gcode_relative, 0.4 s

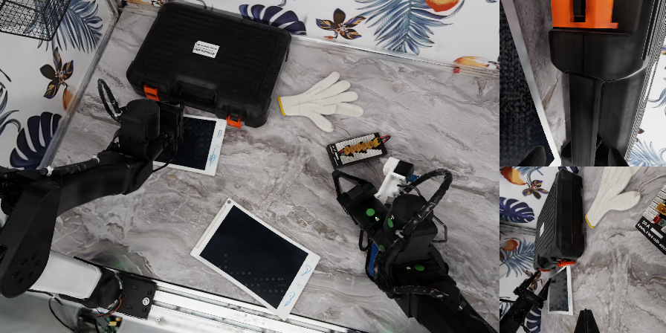R 329 -122 122, 71 58 -38, -7 -49 -87, 0. L 425 263 65, 84 -7 -54, 54 -4 84, 48. Camera 93 9 752, 32 8 -94, 23 -97 0

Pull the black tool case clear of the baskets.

T1 G91 G1 X0.2 Y0.3 Z-0.3
T2 G91 G1 X0.1 Y0.1 Z-0.7 A0.0 B0.0 C0.0 S47.4
